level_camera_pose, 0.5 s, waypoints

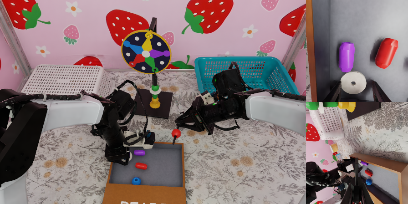R 84 582 467, -79 59 18, 53 80 -29, 14. L -94 688 413, 20 98 1, 5 0 -100, 48. Camera 714, 0 73 69, 100 0 0
R521646367421559518553580471014 L477672353520598501505500400048

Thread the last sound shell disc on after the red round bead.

R521646367421559518553580471000 L477673354520598501505500400049
